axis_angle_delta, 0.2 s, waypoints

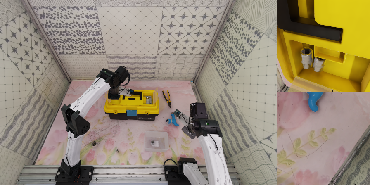R 186 -344 196, 42 -20 -89, 60 -68 44, 54. L 396 97 219, 36 14 -92, -93 3 -36, 19. Camera -140 -52 873, 65 -1 -76, 0 -100 0

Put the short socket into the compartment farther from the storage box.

right position: 0.0 0.0 0.0; rotation: -0.05 0.08 1.00 0.7; gripper: 5.4
left position: -0.1 -0.2 -1.4; rotation: -0.05 0.75 0.66 0.3; gripper: 0.0
